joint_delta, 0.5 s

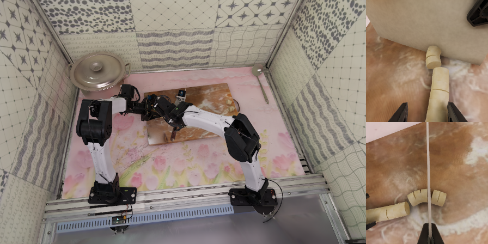R joints 54 119 97 -46 35 60, 355 25 105, 63 -9 -77, -20 -98 -5, 3. L joints -5 116 68 -17 57 64, 399 127 56, 16 -86 -48, -99 -16 -5, 44. Camera -185 20 944, 51 -1 -86, 1 -100 2

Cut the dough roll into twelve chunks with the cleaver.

R482443418561482385497 L454567600357486588494
